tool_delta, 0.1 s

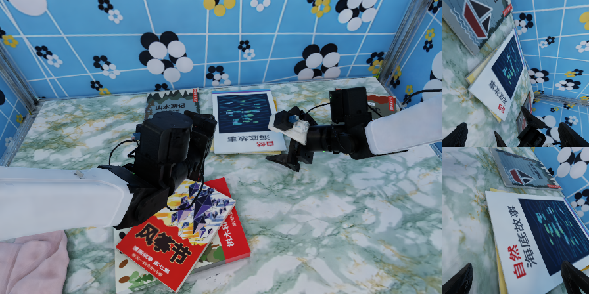R 117 490 443, -76 48 43, 25 -39 89, 93. L -49 418 389, 30 41 86, 27 -90 34, 93. Camera 542, -2 76 65, 100 3 0

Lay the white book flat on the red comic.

R500500500500500500501 L501521534492510484501
